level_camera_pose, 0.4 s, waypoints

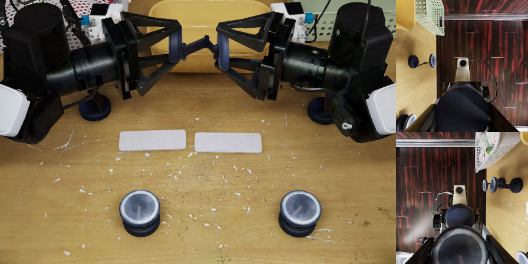R 40 504 561, -94 1 34, 1 100 0, 61. L -36 503 566, 91 2 41, 2 -100 1, 58. Camera 726, 0 78 63, 100 0 0
R510626390406501534501600500061 L491626391591502541502400501058

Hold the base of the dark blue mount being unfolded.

R517627395413501550500600498020 L486627393585502553501400503017
